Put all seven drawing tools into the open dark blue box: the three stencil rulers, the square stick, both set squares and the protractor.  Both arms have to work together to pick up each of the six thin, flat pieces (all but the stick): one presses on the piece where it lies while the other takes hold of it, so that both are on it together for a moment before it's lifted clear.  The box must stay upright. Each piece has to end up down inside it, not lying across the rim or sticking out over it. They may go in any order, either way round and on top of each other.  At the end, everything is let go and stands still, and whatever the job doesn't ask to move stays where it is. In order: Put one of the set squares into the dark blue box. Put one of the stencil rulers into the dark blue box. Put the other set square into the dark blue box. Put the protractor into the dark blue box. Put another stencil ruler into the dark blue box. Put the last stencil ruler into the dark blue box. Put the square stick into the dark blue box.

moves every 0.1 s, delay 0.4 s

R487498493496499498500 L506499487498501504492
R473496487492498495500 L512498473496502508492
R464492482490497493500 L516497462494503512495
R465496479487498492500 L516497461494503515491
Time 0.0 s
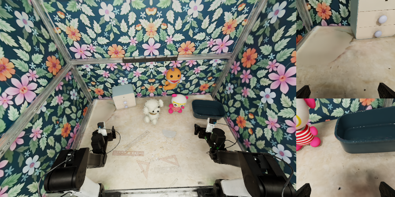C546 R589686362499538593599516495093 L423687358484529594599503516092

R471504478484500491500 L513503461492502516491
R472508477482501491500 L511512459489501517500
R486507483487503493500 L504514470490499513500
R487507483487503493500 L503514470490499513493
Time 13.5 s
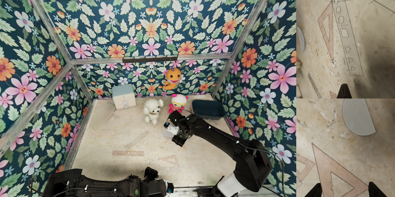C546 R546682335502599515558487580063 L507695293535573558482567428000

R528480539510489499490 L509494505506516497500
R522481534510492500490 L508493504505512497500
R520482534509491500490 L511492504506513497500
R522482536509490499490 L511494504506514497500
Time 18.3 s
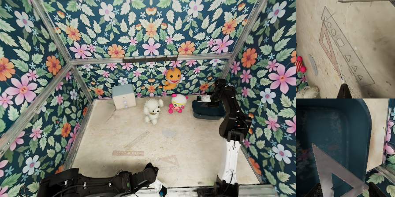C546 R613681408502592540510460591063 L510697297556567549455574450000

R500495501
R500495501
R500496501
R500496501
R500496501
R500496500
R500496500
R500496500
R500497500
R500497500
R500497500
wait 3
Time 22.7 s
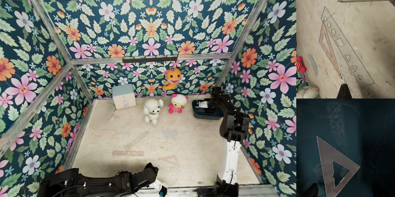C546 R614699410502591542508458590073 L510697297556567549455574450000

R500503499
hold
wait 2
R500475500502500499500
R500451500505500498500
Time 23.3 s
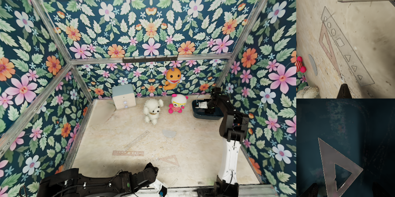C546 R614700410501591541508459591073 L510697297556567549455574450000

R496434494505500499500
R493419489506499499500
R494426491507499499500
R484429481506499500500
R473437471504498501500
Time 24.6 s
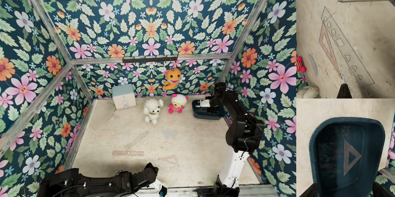C546 R603676392497592539505461592073 L510697297556567549455574450000

R474482479503499504500
R474485477502500504500
R470490469500499504500
R474488476501499504500
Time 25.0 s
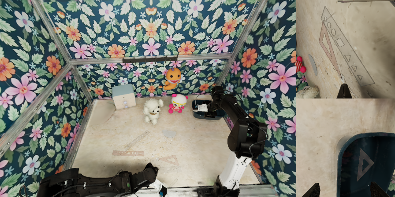C546 R596679383494594534505466594068 L510697297556567549455574450000

R474488477502499504495
R474490474501500504495
R470493467500499505500
R475490476501500504500
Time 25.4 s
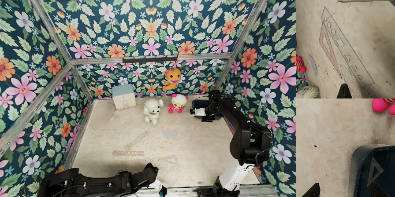C546 R589679374490595531504470595068 L510697297556567549455574450000

R475490477501500505500
R474492475501500505500
R470496468499499505500
R475493475500500504500
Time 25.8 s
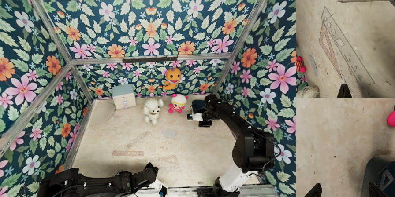C546 R581681364486595527502473596064 L510697297556567549455574450000

R475492476500500505500
R474494473500500505500
R470497467499500506500
R475494475500500505500
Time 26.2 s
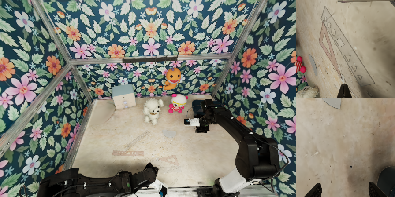C546 R574683355483596523501477597064 L510697297556567549455574450000

R476494476500501505494
R475496474499501506494
R470499467498500506500
R476496475499500506500
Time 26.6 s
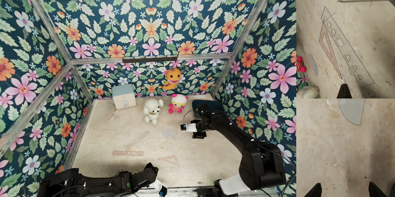C546 R567685345479596518499481598064 L510697297556567549455574450000

R476495476499501506500
R474496474499501506500
R470498468498500506500
R475496474499500506500
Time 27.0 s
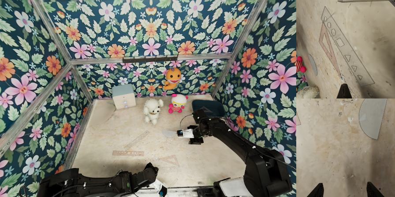C546 R560687336476596514498485599058 L510697297556567549455574450000

R476496476499501506495
R475497474499502507495
R470499468498501507500
R476497475499501506500
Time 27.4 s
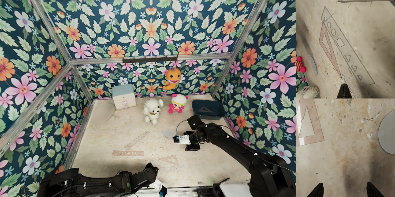C546 R552689326472596509495489599058 L510697297556567549455574450000

R476497477499502507500
R474498476499502507500
R471499471498501508500
R474496476498502507500
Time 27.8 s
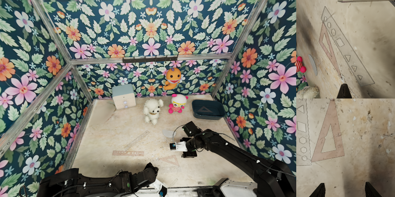C546 R545691317469595505493493599054 L510697297556567549455574450000

R478496482498503507500
R481496485499503506500
R482498485499502505500
R484497487499502505500
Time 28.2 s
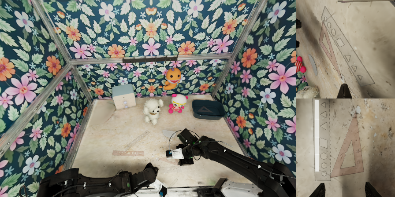C546 R539693307466594501491496600054 L510697297556567549455574450000

R486496490500503505500
R488495492500502505500
R490495493500502504500
R490494495500502504500
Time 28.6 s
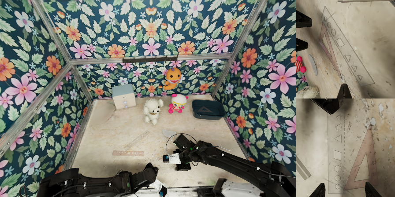C546 R534695301464593498491499600054 L510697297556567549455574450000

R490495494500501504500
R490496493500501504500
R492496494500501503500
R494495497500501503500
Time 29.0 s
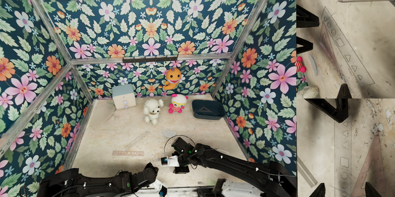C546 R532695298463593496492501600054 L510697297556567549455574450000

R495495499501501503500
R496495500501501503500
R496495499
R496495499
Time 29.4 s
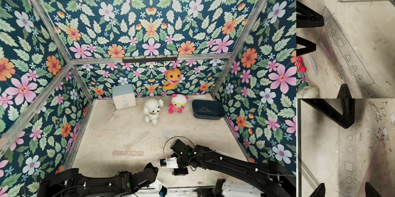C546 R530696296462593496492501600054 L510697297556567549455574450000

R497495499
R498495500
R498496500
R499498500
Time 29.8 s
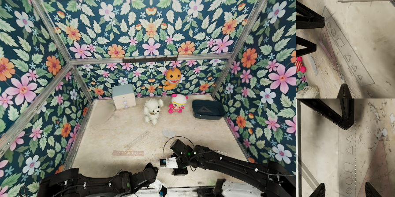C546 R530696296462592496493502600054 L510697297556567549455574450000

hold
hold
hold
R499507503 L501507497
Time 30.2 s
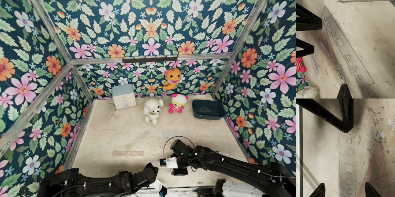C546 R529695296460592497493501600054 L510697297556567549455574450000

R499515506 L502514495
R499514506 L502514496
R499517504 L499519496
R499515505 L497518498
R499516505 L497519498
R500512504 L496514499
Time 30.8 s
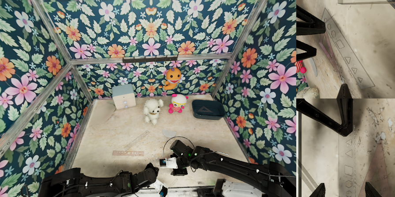C546 R529696296460591496493501600054 L511698297557567548455574450000

R499510504 L497511500
R500510504 L497510500
R501512503 L496514500
R502511502 L494513500
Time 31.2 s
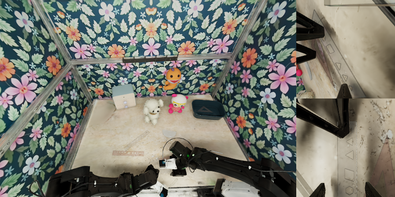C546 R529701296460592496493501600054 L511703296556568548455573449000

R501510501 L494510501
R501510500 L494508503
R501509500 L493508503
R501507501 L493509501
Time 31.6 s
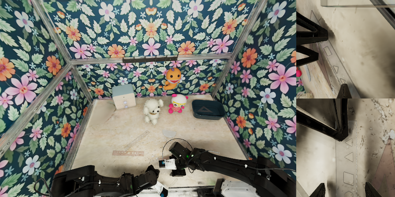C546 R528703297459591496493501600054 L512704296557567548456574450000

R501505502 L492509500
R501504501 L492509501
R502504501 L492509500500500503500
R502504501 L493509500500500503500
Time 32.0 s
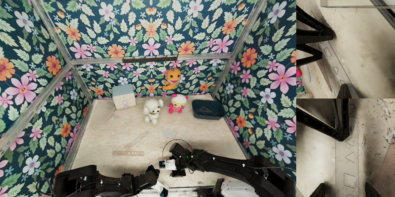C546 R528705297459591497493501600054 L512704296558566548457575450000

R502504501 L494508501
R502503500 L494507501
R502503499 L494507500500500503500
R503503499500500498460 L494507500500500504500
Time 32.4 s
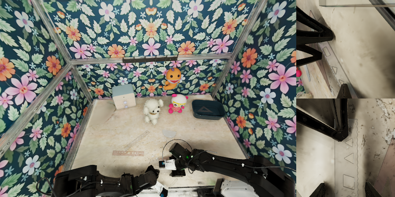C546 R528705297459591497493500600054 L512705296558566548457575450000

R503503499500500498460 L494507500499500504500
R504503499499500498465 L494507500499500504500
R504503499499501498471 L494507500499500504500
R504503499500500498471 L494506500499500504500
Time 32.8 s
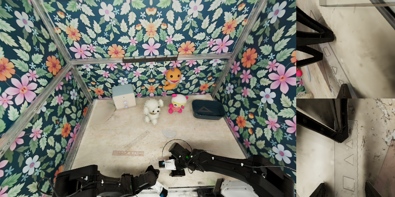C546 R528705297458591497493500600045 L512705296559565548457576451000

R504503499499500498471 L494507500499500504500
R504503499 L494506500499499503500
R504503499 L494506500499499503500
R504503499 L494506500499499503500
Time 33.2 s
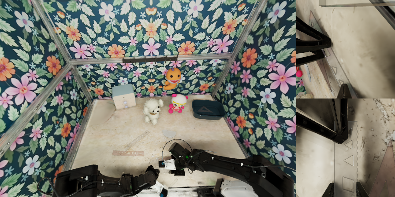C546 R527705297458591497493500600030 L512705296559565548457576451000

R504503499 L494507500499499503500
R504503499 L494506500499499503500
R504503499 L494506500499499503500
R504503499 L494507500499499503500
R504503499 L494507500499499503500
R504503499 L495491499500499502500
R504503499 L495476498500499500500
R504503499 L496472498
R507484503499504497490 L497462495501499496500
R511464507498507497490 L497457491501499494500
R515459516497513496490 L510461503502498491500
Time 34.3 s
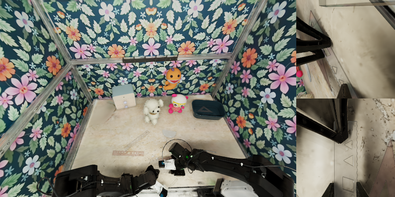C546 R527705297458591497493500600030 L511705296558566548456575451000

R516461523498518496490 L526468515504496488500
R515476518497515496490 L530478518504496489500
R518485517496517494490 L534479525505496487500
R518485521496520494490 L540472531507496484500
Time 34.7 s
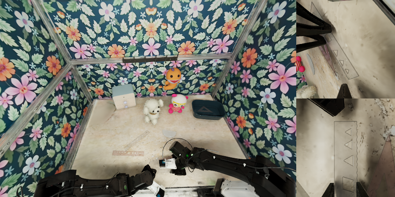C546 R529701298460592496496503600030 L507697295557566549455575451000

R513485520498517496490 L540469528507497484500
R514483525498519497490 L539477528507497487500
R516483527498522497490 L535486528506497490500
R512485523499518497490 L529488523505498491500
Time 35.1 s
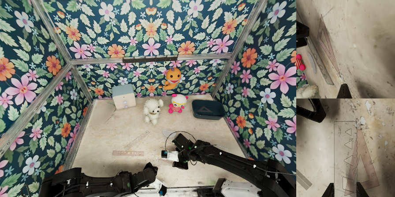C546 R534695304464593499512506599030 L510699300555566552457575449000

R514484524500519497490 L523485515504499492500
R517484524499521496490 L520479508504501491500
R522482531499525495490 L520477506504501491500
R523482533499527495490 L519478505504501491500
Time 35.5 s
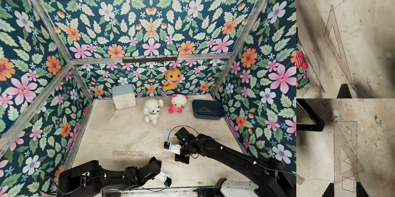C546 R538692311469595502531508595030 L515701308553564556460577450000

R524483531499527495490 L518478504503501491500
R524483530499528495490 L518478504503501491500
R525483530500528495490 L518478504503501491500
R525484531500529496490 L518478503503501491500
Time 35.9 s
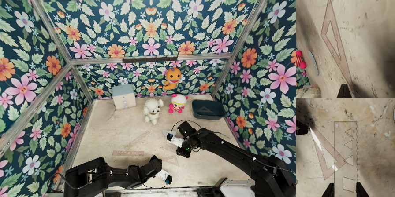C546 R543689319474596505550509586030 L516702311552564557460577450000

R525484531501529496490 L516480503503501492500
R525484531501529496490 L511486501502501494500
R525484531502529496490 L506492499501500496500
R526485532503529496490 L503496499
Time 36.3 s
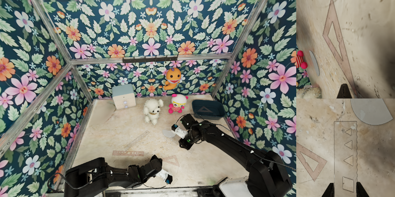C546 R549686328480598509571508570030 L517701311553563558461578451000

R526486532504529496490 L501497499
R526486532504529496490
R526485532505530496490
R527485533506530497490
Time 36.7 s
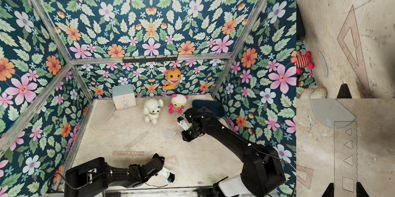C546 R556683338487598512588506548030 L520698312556558559466581453000

R527486532506530497490
R528486533507530497490
R527486534508530497490
R528485534509530497490
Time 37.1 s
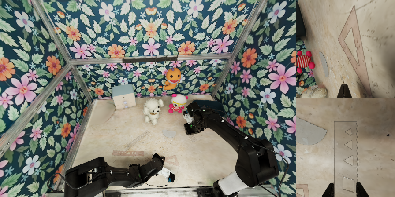C546 R562682347494599516597502522030 L520698312556558559466581453000

R528485535510530498490
R528485537511530498490
R528485539512530498490
R527484540513529498490
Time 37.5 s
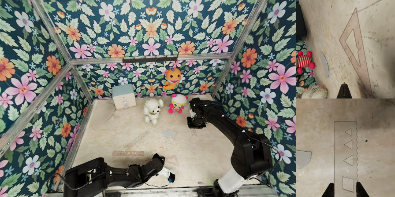C546 R569680356501598520600500495030 L521697312557557559467582452000

R528484540514529498490
R529483540515529498490
R530484539515530499490
R530484539515530499490
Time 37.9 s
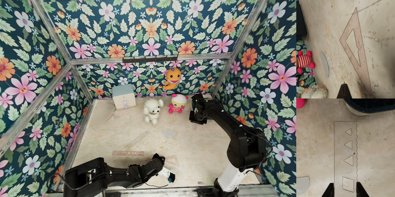C546 R576680366508597524595500468030 L521697312557557559467582452000

R531484538515530499490
R531484537516530499490
R531484536516530499490
R532484536517530499490
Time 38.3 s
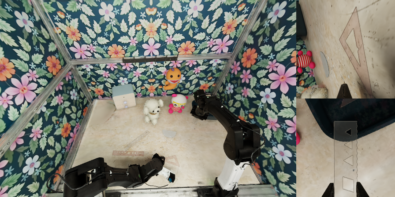C546 R582679376514595529584504445030 L520697312557557559467582452000

R532484536517529499490
R532484536518529499490
R533484535518529500490
R533484535518529500490
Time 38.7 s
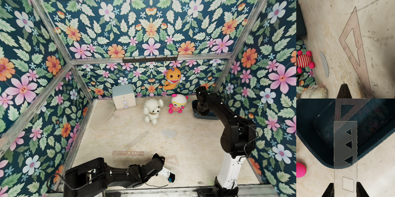C546 R589678385521592533566511426030 L520697312556558559467581452000

R533484535519529500490
R533485534519529500490
R532489530517528500490
R530491525515525499490
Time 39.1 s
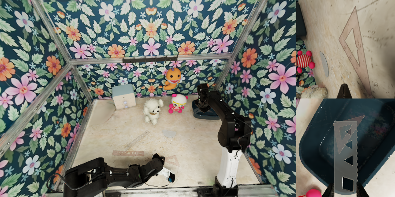C546 R596678395528589537545522414030 L520697312556558559467581452000

R527493520513522499490
R524494514510519498490
R521493513509516498490
R519493510508514498490
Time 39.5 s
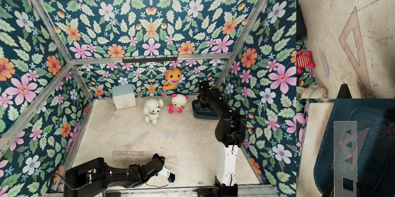C546 R603678404534585540522534409030 L520697312556558559467581452000

R517494507506512497490
R517494506505512497490
R517494506505511497490
R517494506505511497490
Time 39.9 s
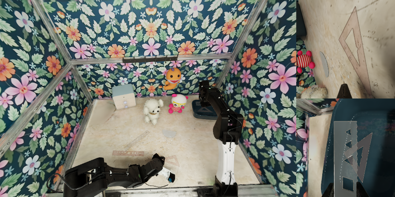C546 R607680409538583540508540409030 L520697312556558559467581452000

R515493503504509497490
R513491502504507496490
R512490501503506496490
R511489501503505496490
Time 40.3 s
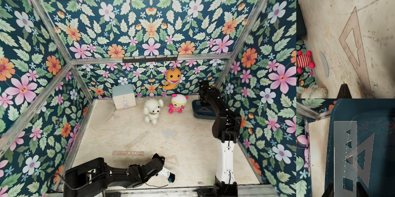C546 R609682411540583539500542409030 L520697312556558559467581452000

R510489501503504496490
R511489502503504495490
R509490502503504496490
R507491503503503497490
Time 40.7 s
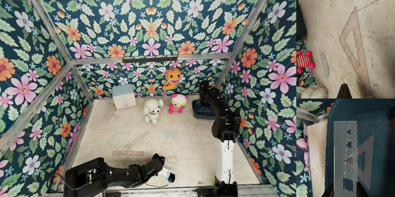C546 R610683411541583538497543410030 L520697312556558559467581452000

R504495502
hold
hold
hold
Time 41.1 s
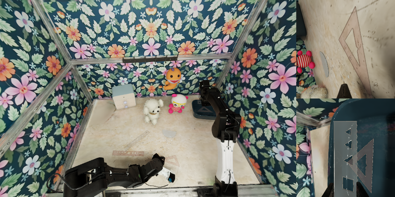C546 R612681411544581539496545411030 L520697312556558559467581452000

hold
hold
R499502501
hold
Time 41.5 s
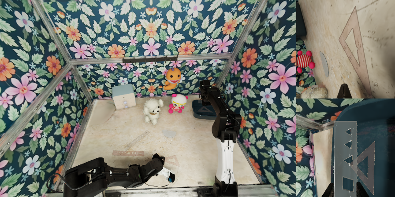C546 R612680411546580539495546411030 L520697312556558559467581452000

R500513499498500501490
R501525497497502502490
R501536496496502502490
R500542495495502502490
R500534495496501501490
R500526498
R500520499
R499518499499501501490
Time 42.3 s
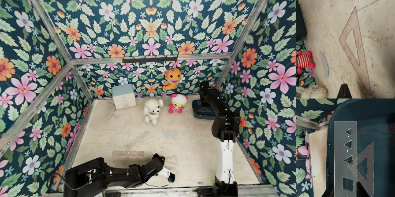C546 R613686411546581537493544411030 L520697312556558559467581452000

R499518498
R500517497
R499516497
R499515496
